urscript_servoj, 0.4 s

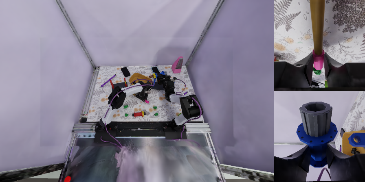R joints 13 90 34 57 3 90, 434 -171 219, 98 18 1, 1 -1 -100, 34. L joints -50 127 100 -63 -2 -108, 260 -46 32, 3 1 -100, 85 -53 2, 24. Camera -174 11 958, 51 2 -86, 1 -100 -2
servoj([0.2332, 1.5789, 0.5947, 0.9868, 0.0598, 1.5641]) # right
rq_move(157) # right
servoj([-0.8655, 2.2126, 1.7374, -1.0935, -0.0291, -1.8804]) # left
rq_move(185) # left

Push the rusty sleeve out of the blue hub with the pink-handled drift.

servoj([0.2330, 1.5806, 0.6018, 0.9847, 0.0553, 1.5709]) # right
rq_move(255) # right
servoj([-0.8806, 2.2409, 1.7200, -1.0572, -0.0252, -1.8977]) # left
rq_move(255) # left
